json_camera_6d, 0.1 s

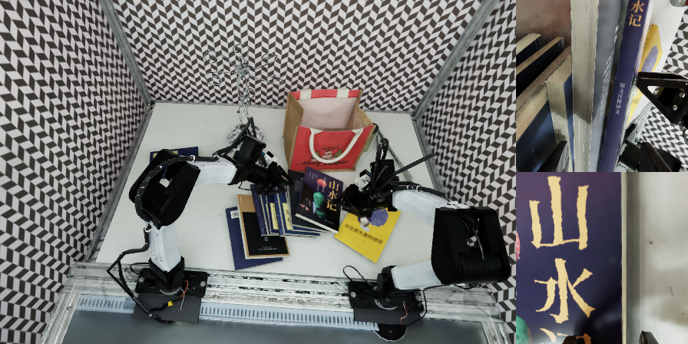R 273 106 922, -46 22 86, 79 55 28, 34. L 93 45 910, 83 32 47, 56 -56 -61, 40. Camera 867, 0 -55 -83
{"right": {"position": [0.273, 0.106, 0.922], "rotation": [0.410, -0.804, 0.431, 0.787, 0.551, 0.279], "gripper": 0.034}, "left": {"position": [0.093, 0.045, 0.910], "rotation": [-0.064, -0.768, 0.637, 0.561, -0.556, -0.613], "gripper": 0.040}}

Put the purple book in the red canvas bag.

{"right": {"position": [0.261, 0.089, 0.923], "rotation": [0.425, -0.809, 0.407, 0.780, 0.555, 0.288], "gripper": 0.034}, "left": {"position": [0.094, 0.045, 0.910], "rotation": [-0.062, -0.772, 0.632, 0.556, -0.553, -0.621], "gripper": 0.040}}
